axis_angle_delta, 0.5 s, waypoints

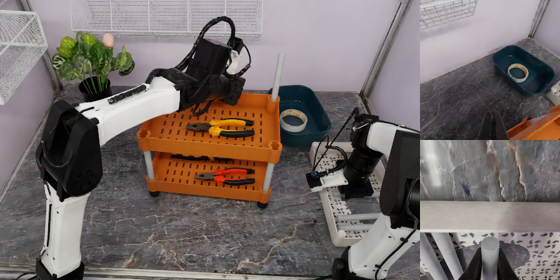R 256 -368 37, 5 -2 -100, 100 0 5, 15. L 450 -73 251, 74 -46 -49, -54 -84 -3, 0. Camera -249 -4 768, 69 -1 -72, 0 -100 1

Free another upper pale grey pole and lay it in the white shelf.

right position: -1.9 0.4 -1.9; rotation: 0.47 0.87 -0.15 4.0; gripper: 2.8
left position: -1.0 -0.7 0.4; rotation: -0.17 0.22 -0.96 4.1
